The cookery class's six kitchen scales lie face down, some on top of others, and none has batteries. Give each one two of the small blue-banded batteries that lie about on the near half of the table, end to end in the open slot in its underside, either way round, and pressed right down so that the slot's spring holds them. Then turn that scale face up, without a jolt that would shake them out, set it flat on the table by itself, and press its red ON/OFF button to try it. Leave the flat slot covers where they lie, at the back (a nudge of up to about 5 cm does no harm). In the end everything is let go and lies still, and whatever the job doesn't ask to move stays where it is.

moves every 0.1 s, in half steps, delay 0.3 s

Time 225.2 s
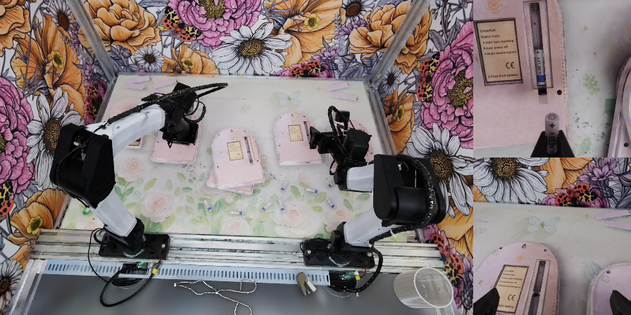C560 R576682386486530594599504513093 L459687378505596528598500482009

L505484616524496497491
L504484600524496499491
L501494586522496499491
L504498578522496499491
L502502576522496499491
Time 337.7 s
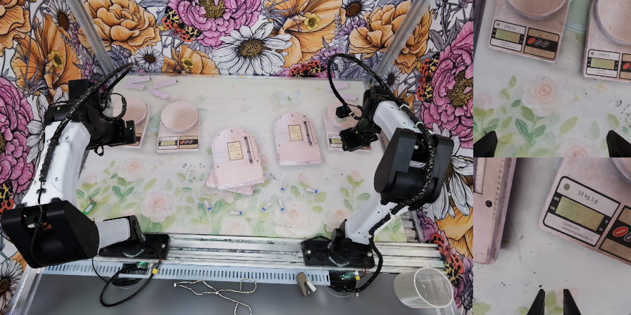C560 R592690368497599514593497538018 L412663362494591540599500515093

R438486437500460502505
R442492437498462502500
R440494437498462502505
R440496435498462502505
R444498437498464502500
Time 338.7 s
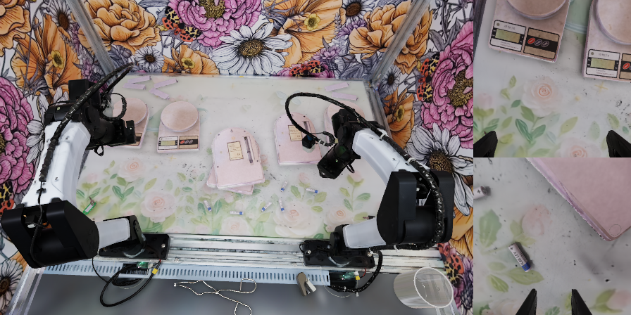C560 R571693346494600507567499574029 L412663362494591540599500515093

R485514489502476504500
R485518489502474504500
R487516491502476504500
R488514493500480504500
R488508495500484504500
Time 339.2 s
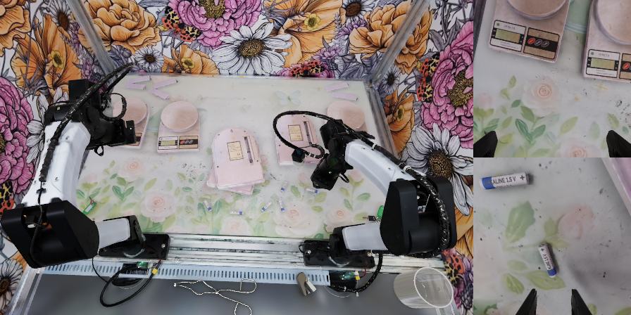C560 R566697340494600504554500584029 L412663362494591540599500515093

R490508495498480504500
R492510494498474504500
R494514492496470502500
R494512492496470502500
R494506492498478504500
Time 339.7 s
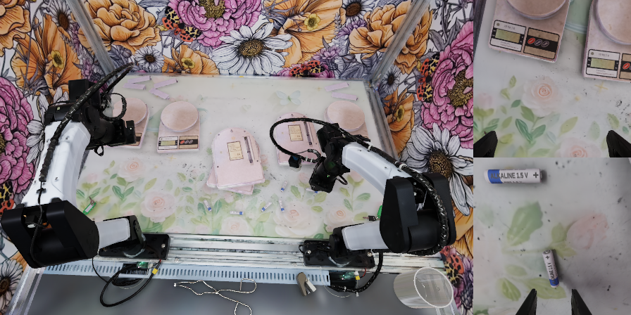C560 R566700339494600504545500589029 L412663362494591540599500515093

R494500492498486504500
R494496492498492504500
R494496492498494504500
R494496492498496504500
R494496492498496504500
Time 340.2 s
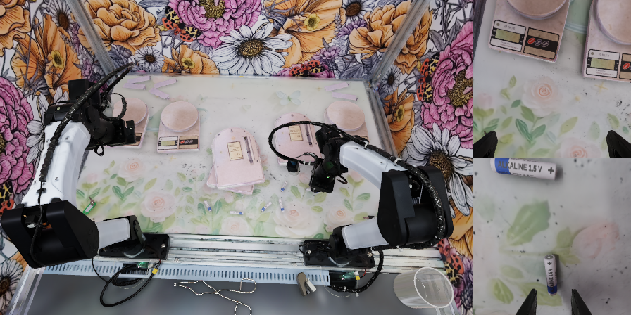C560 R566703339494600502534500594029 L412663362494591540599500515093

R493496490498496504500
R494496492
R496496492
R498496496
R500496496
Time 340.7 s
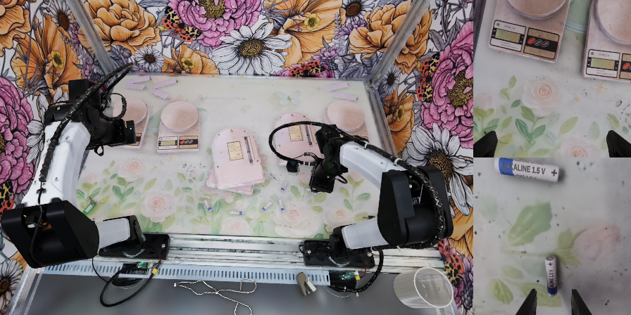C560 R565703339493600502532501595029 L412663362494591540599500515093

hold
hold
hold
hold
hold
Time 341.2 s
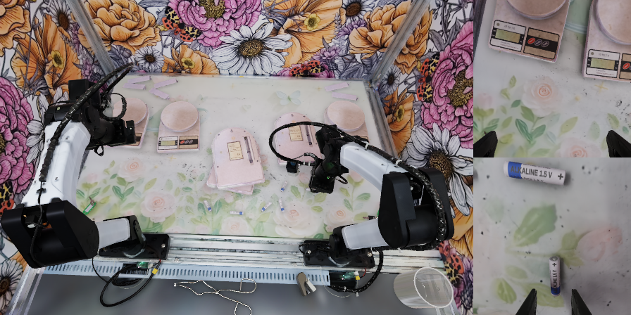C560 R565702339492600502532501595029 L412663362494591540599500515093

R498516506500496500500
R497532510500490500500
R497540510498490500500
R497542510500492500500
R497532512
R497524512
R499516510
R500514504500500500500
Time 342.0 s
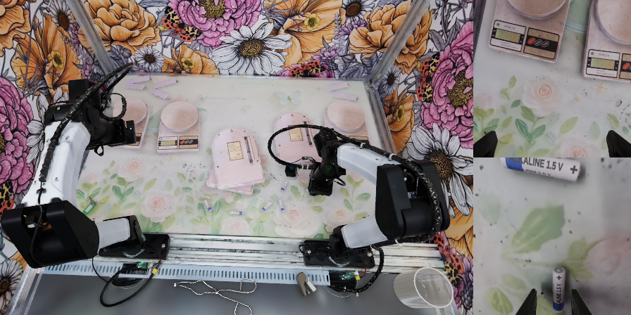C560 R565707338492600499528503596029 L412663362494591540599500515093

R500510502
R500508502
R500508502
R500508502
R500510502
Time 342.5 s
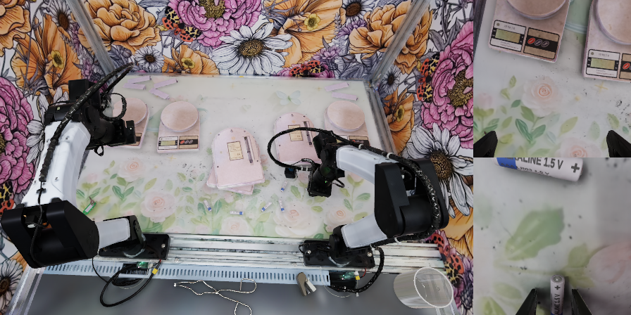C560 R565709338492600500527502596029 L412663362494591540599500515093

R500508502
R500508502498500500471
R500508502498500500471
R500506500496500500489
R500504496496500500491
R500484498496500500491
R498466502498500500491
R498444504
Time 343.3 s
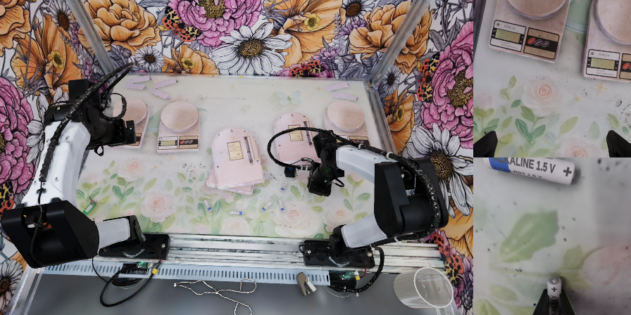C560 R565709339492600501527501596009 L412663362494591540599500515093

R499426510
R499428510508516504491
R498440506508532508491
R501444518509546510491
R502438540511554511491
R504436570515554511491
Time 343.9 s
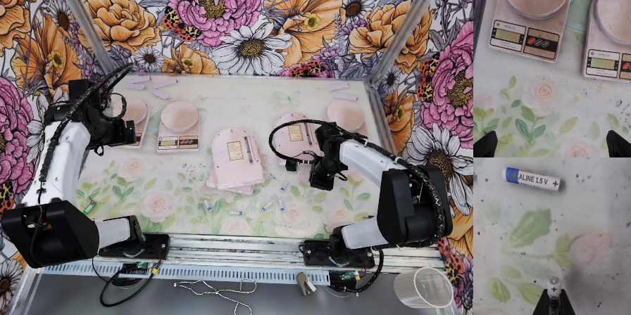C560 R564700340491600503529500596009 L412663362494591540599500515093

R505438586515552511491
R505452582513544509491
R505464584509544510491
R505470588511544509491
R507470590513542509491
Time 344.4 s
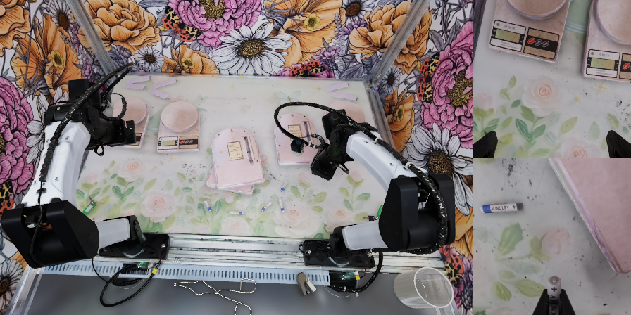C560 R564691349488599512554496584009 L412663362494591540599500515093

R508472598515544509491
R508472604517544509491
R508474604517542509491
R510478606519544509491
R512480609519546509491
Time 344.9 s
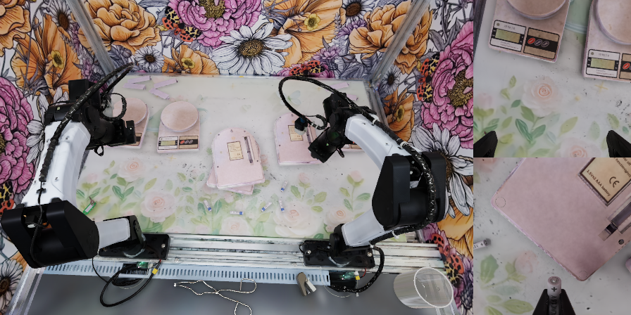C560 R565688363487598517572497570009 L412663362494591540599500515093

R512482605518544507491
R514486609518544507491
R516490605518542505491
R518492599518540503491
R519492583516534501491
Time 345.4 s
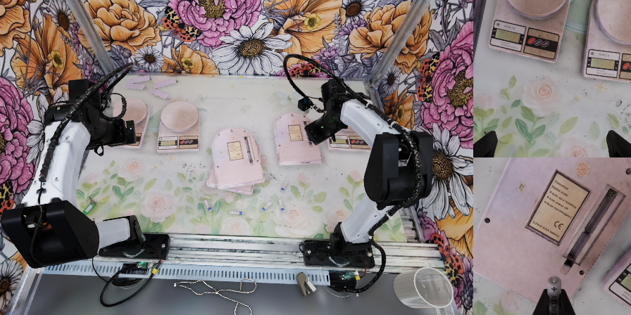C560 R565687379487596525586498552009 L412663362494591540599500515093

R520498563518536501491
R519504551518536501491
R518510543518534501491
R516516537514532501491
R516514533514528501491
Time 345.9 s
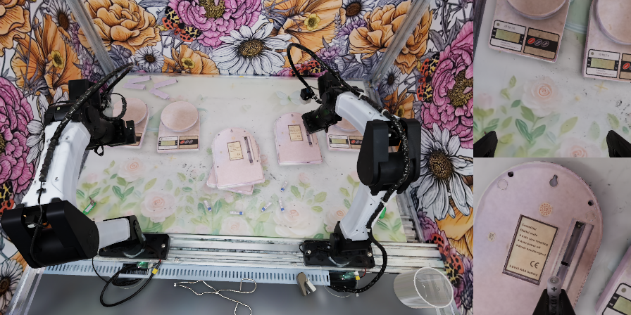C560 R565689391489594531594499535009 L412663362494591540599500515093

R516512529514530501491
R515510523516532501491
R513508519516536501491
R511500519518534501491
R509486526518526499491
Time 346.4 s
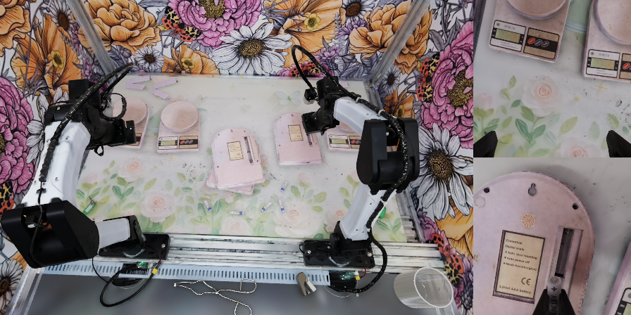C560 R566694392492593536598501521009 L412663362494591540599500515093

R510476530520518499491
R510468531520514497491
R510470528518510497491
R509470526516508495491
R509470526516508495491
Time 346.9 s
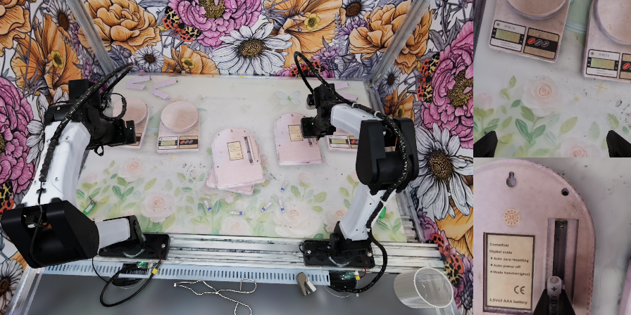C560 R566698391495593537600502509009 L412663362494591540599500515093

R507472522514506497491
R505476516510504497491
R503486510506502500491
R500494504
R500498502
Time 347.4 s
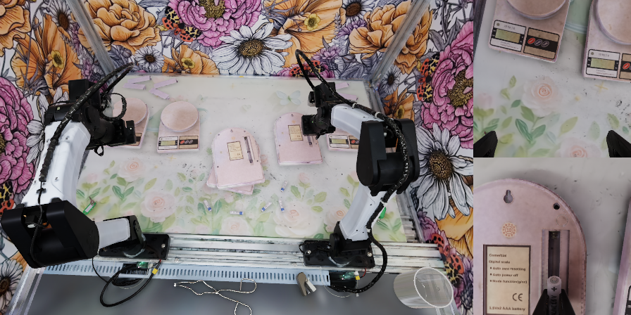C560 R567696394497591542600500505009 L412663362494591540599500515093

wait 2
R498512496
R496522492
R497524490
R497528484
R499526486
R499520488
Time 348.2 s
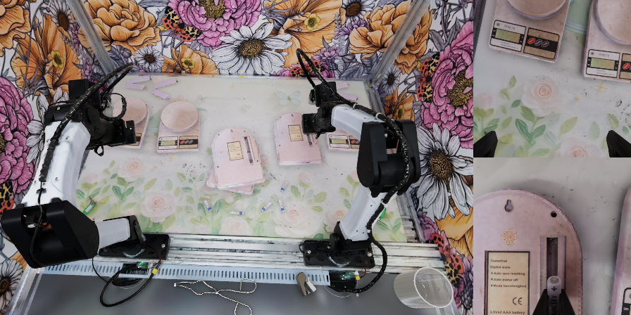C560 R568695394498590544600500505009 L412663362494591540599500515093

R499516488
R499514488
R499512484
R499510482
R499510480
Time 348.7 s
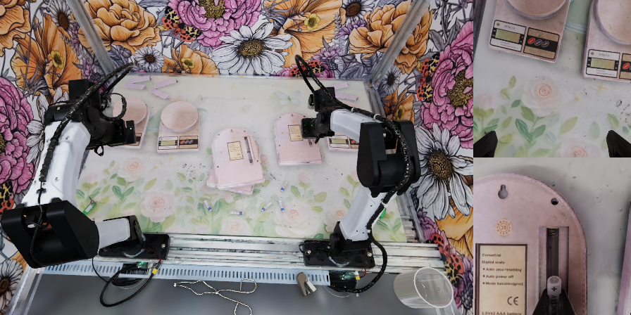C560 R568699393498590544600500505009 L412663362494591540599500515093

R499508480
R499508482
R499508484
R499508488
R499510490
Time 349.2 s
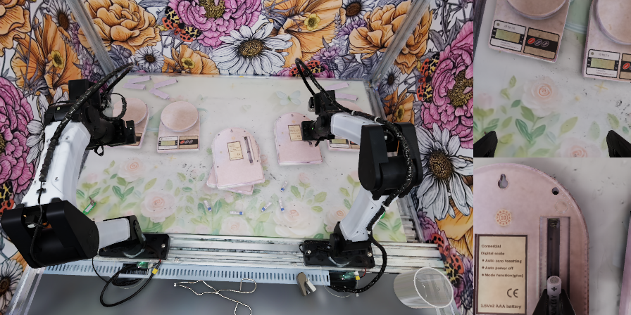C560 R568699390498590544600500505009 L412663362494591540599500515093

R500508492
R500508492
R500508492
R500506494
hold
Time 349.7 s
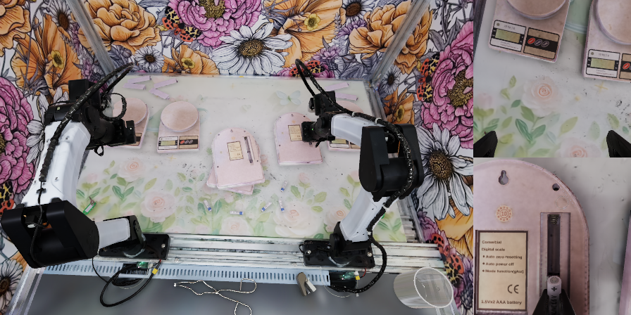C560 R568699390498590545600500505009 L412663362494591540599500515093

hold
hold
R500500498498500500514
R500498498498500500507
R500480498498500500505
R500460498
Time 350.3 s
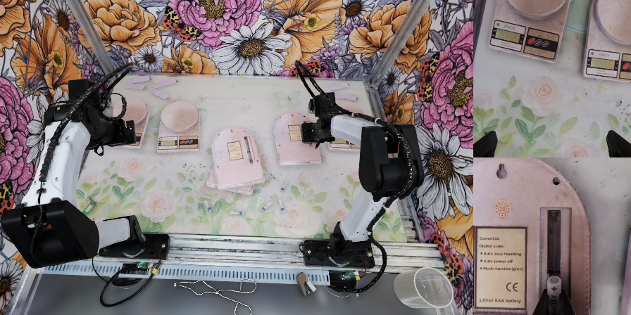C560 R567700389498590544600500505010 L412663362494591540599500515093

R500440500
R498424506
R494432496500510500500
R491448480498518500500
R479468451496524498505
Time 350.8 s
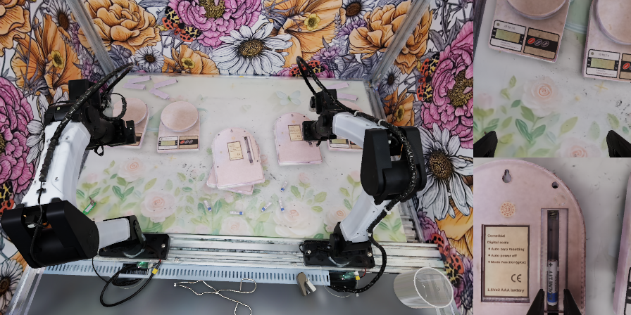C560 R568695389498590544600500504017 L412663362494591540599500515093

R472478433496528498505
R474488427496528498500
R476502421494528498500
R478510421494530498500
R475514417496530496500
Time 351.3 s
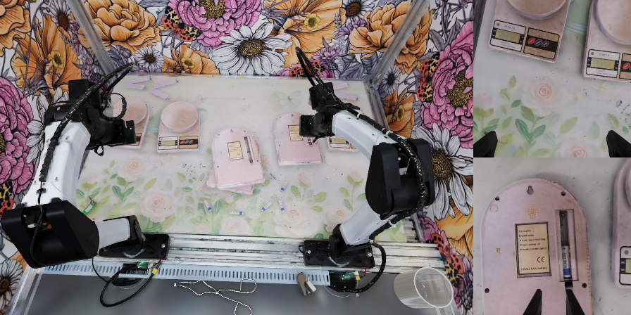C560 R562684383502588547600500496021 L412663362494591540599500515093

R487510439496526496500
R489512443498526496506
R489516439498528496506
R480522423498528494500
R487516439498524496500
